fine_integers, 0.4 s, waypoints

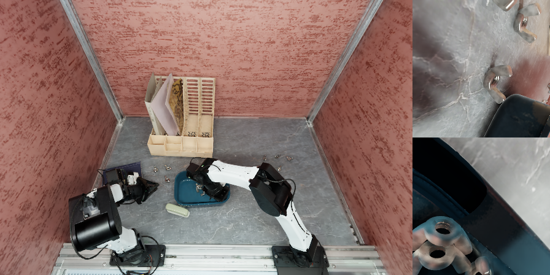R 234 -13 19, 4 -28 -96, -58 -78 21, 21. L 267 279 45, 50 -63 -60, 48 -38 79, 15. Camera -135 51 896, 63 0 -78, 1 -100 0
23412,-1292,1947,27371,-8732,1782,2069,26697,27931,4500,20474,8805,2956,1481

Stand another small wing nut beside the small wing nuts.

23594,-1200,2150,27532,-8705,1830,1049,28216,27760,6912,20030,7631,4015,1516
